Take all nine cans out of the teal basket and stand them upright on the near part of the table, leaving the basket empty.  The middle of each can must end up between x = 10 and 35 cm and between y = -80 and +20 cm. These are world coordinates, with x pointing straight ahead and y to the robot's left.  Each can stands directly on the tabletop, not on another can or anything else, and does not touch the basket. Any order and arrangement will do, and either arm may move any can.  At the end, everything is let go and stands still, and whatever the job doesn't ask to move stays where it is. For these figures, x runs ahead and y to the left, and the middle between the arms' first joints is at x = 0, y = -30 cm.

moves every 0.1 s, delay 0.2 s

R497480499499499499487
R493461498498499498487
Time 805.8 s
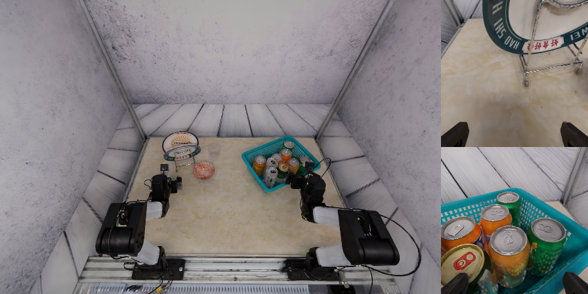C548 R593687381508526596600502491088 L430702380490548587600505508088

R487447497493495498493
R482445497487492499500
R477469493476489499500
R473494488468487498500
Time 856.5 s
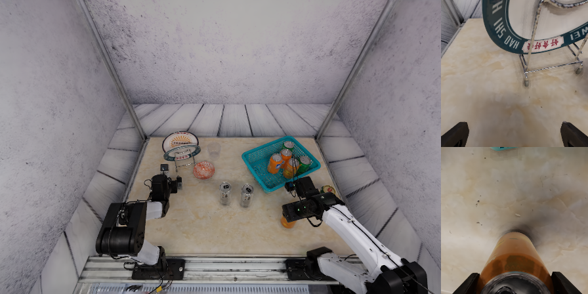C548 R574698333493596529597500525065 L430702380490548587600505508088

R499498510507501502500
R499501508505501502500
R500501506504501502500
R500501504
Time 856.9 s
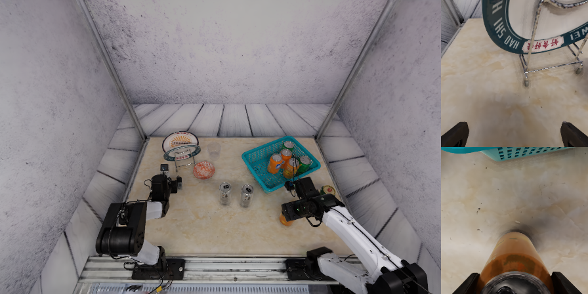C548 R574698335492594533597500525065 L430702380490548587600505508088

R501500502
hold
hold
hold
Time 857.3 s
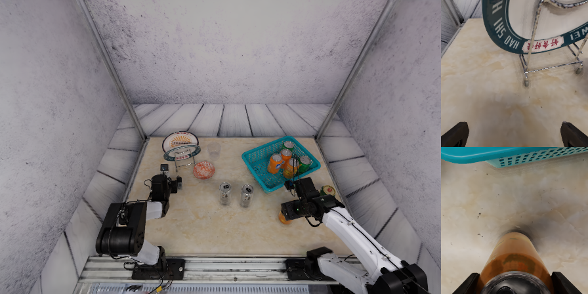C548 R574698336491593535597500525065 L430702380490548587600505508088

hold
hold
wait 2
R501500501500500499517
R501500500500500499517
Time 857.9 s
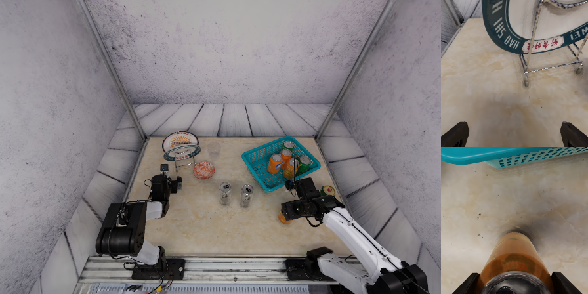C548 R574698336490593535597501525065 L430702380490548587600505508088

R501499501500500499511
R500496502
R500496502
R500496502
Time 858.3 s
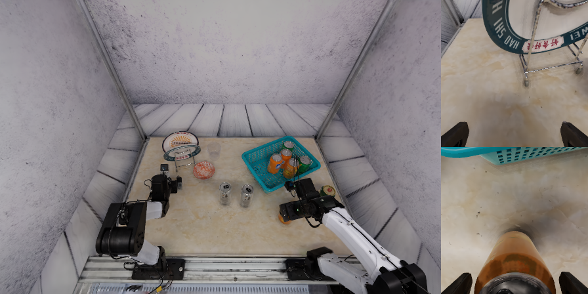C548 R574699336491593534597501525081 L430702380490548587600505508088

R499480509
R499464515
R498457531503505501500
R499461540504510501500
R499476540503514501500
R499484539503517501500
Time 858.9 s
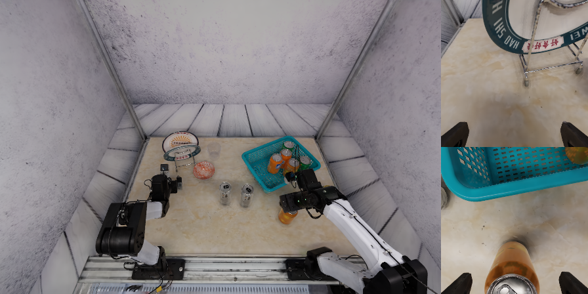C548 R573687345490591539597500523081 L430702380490548587600505508088

R499488533504517501500
R498487539507519502500
R497487543509521502500
R497488538509517502500
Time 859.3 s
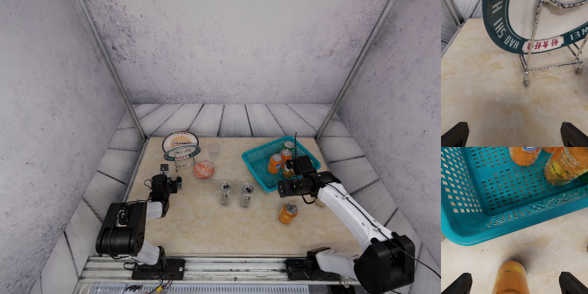C548 R573684356497591541600500508081 L430702380490548587600505508088

R498489540510519501500
R498488543510521501500
R497489537509518500500
R498490540510518500500
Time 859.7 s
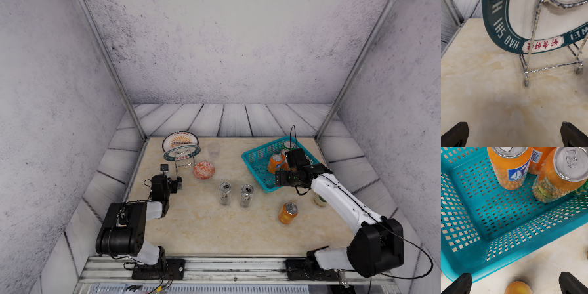C548 R572683367504589546600500491081 L430702380490548587600505508088

R499491541510520500500
R499491538509518500500
R498492542509518499500
R499492540509517499500
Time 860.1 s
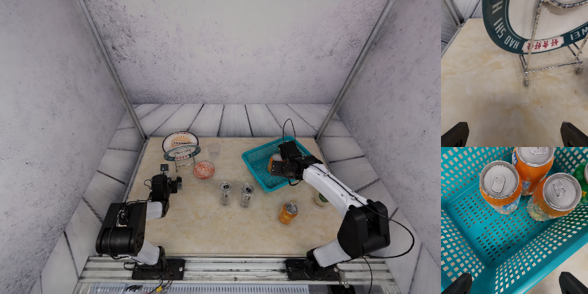C548 R571682379512585550597500476081 L430702380490548587600505508088

R499492541509517498500
R500494528507513499500
R501495523506510499500
R501495520505508499500
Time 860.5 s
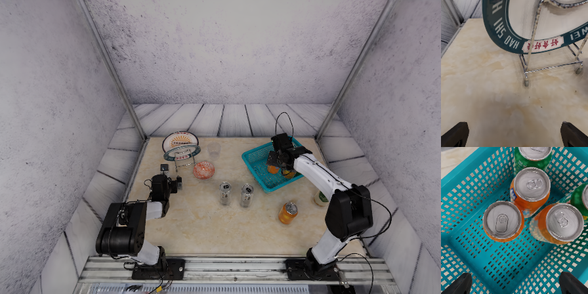C548 R571681391520582553593501463081 L430702380490548587600505508088

R500495522504507499500
R501496520503507499500
R502498516502506499500
R502499511501506499500
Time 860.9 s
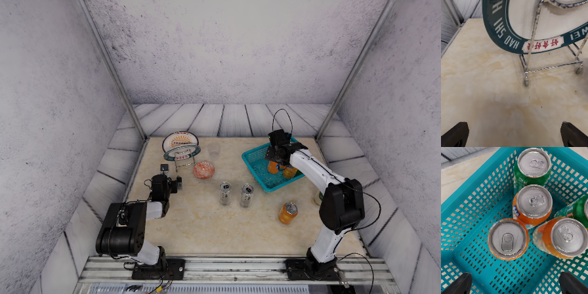C548 R570680397523580555591502459081 L430702380490548587600505508088

R502500509501505498500
R502500509501505498500
R503500509501505498500
R502500508500504499500
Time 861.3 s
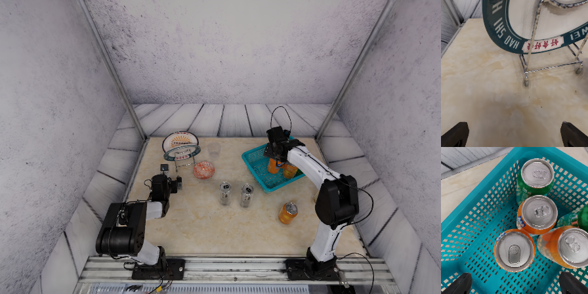C548 R570680400525580555590503456081 L430702380490548587600505508088

R502500505500504499500
R502501502500503499500
R502501500500503498500
R502501500500503498500
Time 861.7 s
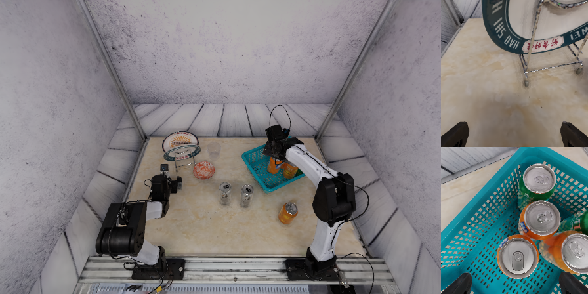C548 R570680402525579555589503455081 L430702380490548587600505508088

R502501500
R503501500
R502501500
hold
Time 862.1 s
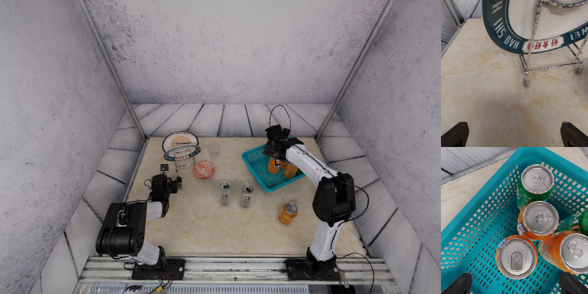C548 R570680402527579555589502454081 L430702380490548587600505508088

hold
hold
hold
hold
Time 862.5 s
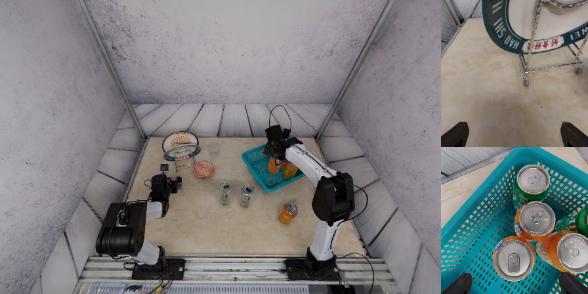C548 R571680402529579554588501452081 L430702380490548587600505508088

hold
R502514505
R504525509
R503527509
R503531507
R502527506
R501523506
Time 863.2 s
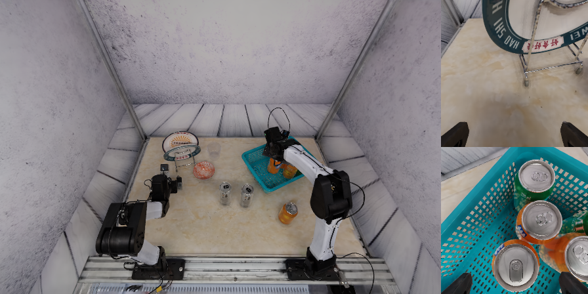C548 R572686404529579554587500451081 L430702380490548587600505508088

R500521505
R500516504
R500515503
R500514502
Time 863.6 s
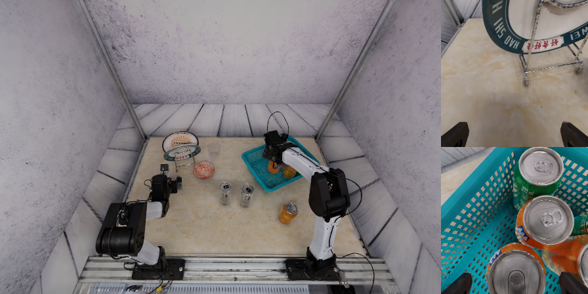C548 R572691405529579554587501451081 L430702380490548587600505508088

R500516501
R501517500
R501518500
R501516500
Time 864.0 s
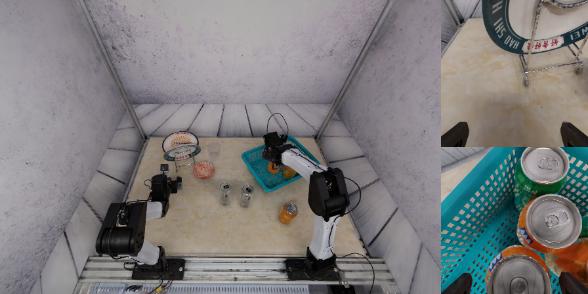C548 R572694406529578555587501451081 L430702380490548587600505508088

R500513500
R500510500
R500508499
R500508498
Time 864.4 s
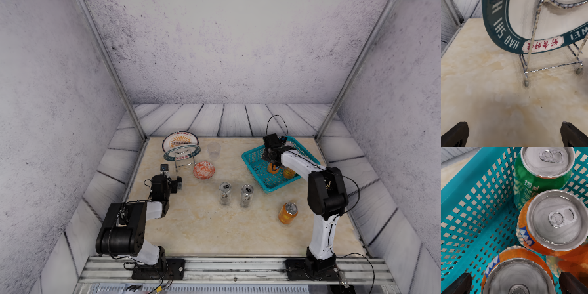C548 R572696406529578555587502451081 L430702380490548587600505508088

R500508498498497501500
R500509498498497501500
R500507498
R499504499
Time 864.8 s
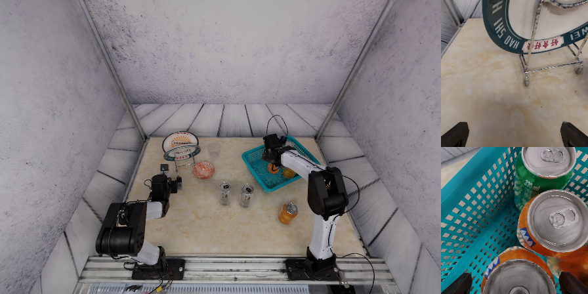C548 R572697406529579555588501452081 L430702380490548587600505508088

R498501500
R498499501
hold
hold
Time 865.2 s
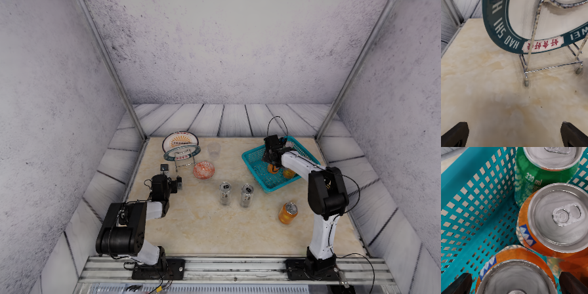C548 R572698406527579554588501453081 L430702380490548587600505508088

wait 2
R500499500501501500495
R500499500500501500495
R500499500500501500490
R500499500500501500490
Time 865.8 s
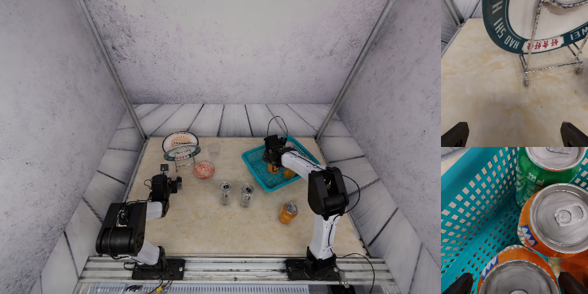C548 R572698406527579555589502454077 L430702380490548587600505508088

R500499500500501500490
R500499500500500500490
R500499500500500500490
R499499500500500500495
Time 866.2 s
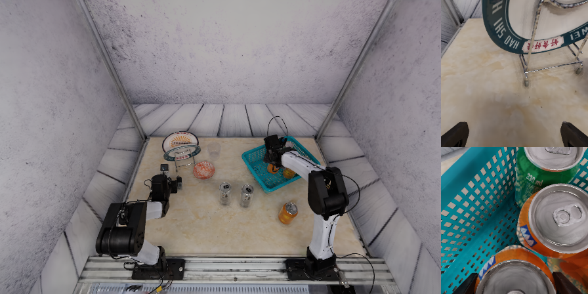C548 R572698406528579554588501453066 L430702380490548587600505508088

R499499500500500500495
R496481499501500500495
R494462498501500500505
R493441495501498500500
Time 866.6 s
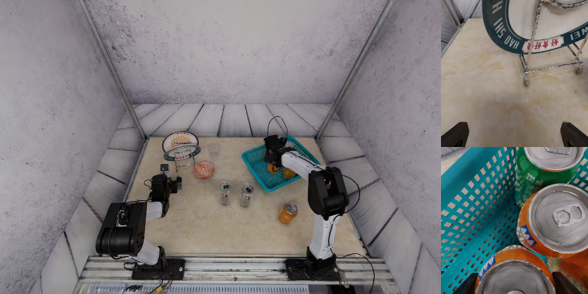C548 R572698406528580554588501453066 L430702380490548587600505508088

R492423496504496500500
R489413492507493501500
R493428491507494501500
R493425485507493500500
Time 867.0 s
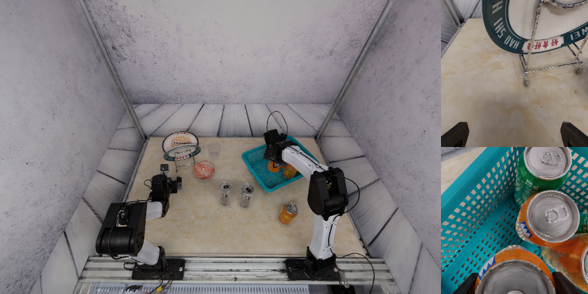C548 R570687404527582550589499455066 L430702380490548587600505508088

R488425479506491500500
R482421472506488500500
R485432477507490501500
R483436469508489501500
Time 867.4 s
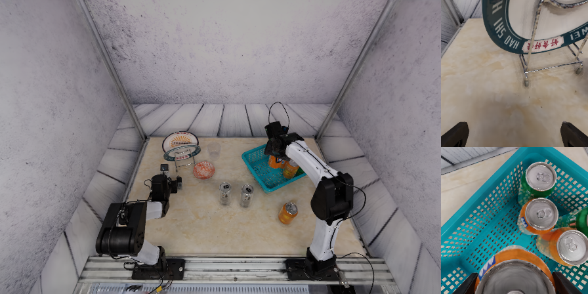C548 R567673399523583551592498462066 L430702380490548587600505508088

R481441463507489501500
R479449458507488500500
R475454457507488501500
R479460461507489502500
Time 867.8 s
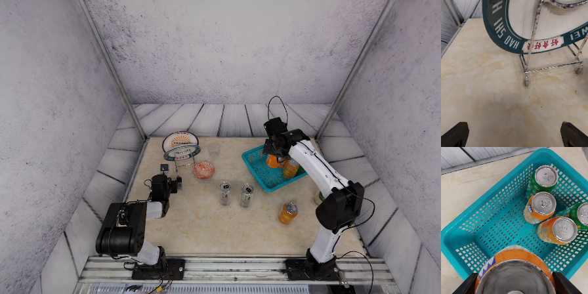C548 R559661388517582554596499472066 L430702380490548587600505508088

R482470462506490501500
R482478462505490501500
R481482462505491501500
R480481463506491502500
